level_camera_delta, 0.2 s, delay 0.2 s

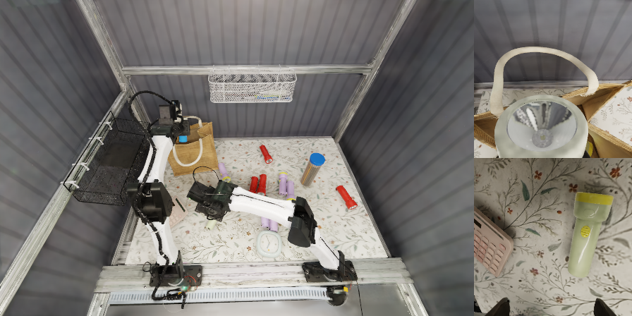R -125 763 330, -29 93 23, 90 35 -26, 62. L -263 618 689, 0 59 81, 100 -1 1, 39. Camera 903, -1 78 62, 100 1 0

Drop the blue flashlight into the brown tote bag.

R511535482480509484501 L498510509506498501461
